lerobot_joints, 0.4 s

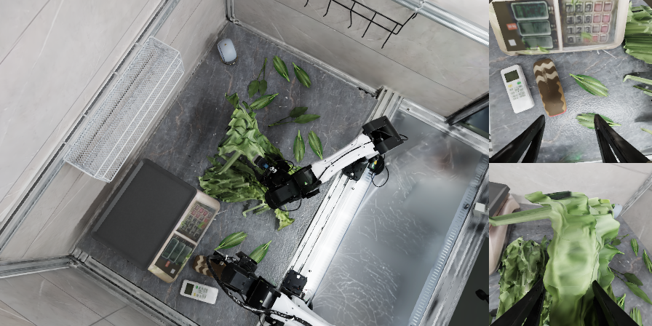R joints 59 101 69 -33 56 48, 315 -50 164, 83 -22 -50, -15 -97 19, 62. L joints 0 53 38 -47 2 5, 226 297 124, 46 -4 -89, -9 -100 -1, 71. Camera 235 199 1312, 11 -19 -98, -86 -50 0
{"right_j1.pos": 59.3, "right_j2.pos": 100.6, "right_j3.pos": 69.2, "right_j4.pos": -33.5, "right_j5.pos": 56.4, "right_j6.pos": 48.0, "right_grip.pos": 64, "left_j1.pos": 0.1, "left_j2.pos": 53.0, "left_j3.pos": 38.2, "left_j4.pos": -47.5, "left_j5.pos": 1.8, "left_j6.pos": 4.6, "left_grip.pos": 74}

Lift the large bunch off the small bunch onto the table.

{"right_j1.pos": 43.5, "right_j2.pos": 105.6, "right_j3.pos": 66.8, "right_j4.pos": -9.1, "right_j5.pos": 47.1, "right_j6.pos": 17.7, "right_grip.pos": 22, "left_j1.pos": 0.1, "left_j2.pos": 53.0, "left_j3.pos": 38.2, "left_j4.pos": -47.5, "left_j5.pos": 1.8, "left_j6.pos": 4.6, "left_grip.pos": 73}
